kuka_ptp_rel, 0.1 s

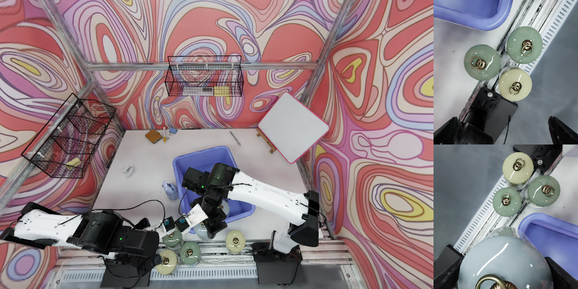R joints 68 91 94 -87 -22 -56, 54 -11 240, -29 25 -92, 81 58 -10, 80. L joints -99 53 63 -87 -7 -38, -4 155 210, 8 -25 -97, -86 -50 6, 93. Camera -125 -54 881, 64 -1 -77, -2 -100 -1

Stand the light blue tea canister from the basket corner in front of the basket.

R: PTP_REL {A1 2.91, A2 -2.95, A3 -3.93, A4 2.68, A5 1.41, A6 5.25}
R: GRIP(55.8)
L: PTP_REL {A1 2.84, A2 0.31, A3 0.53, A4 0.18, A5 0.84, A6 4.22}
L: GRIP(93.6)
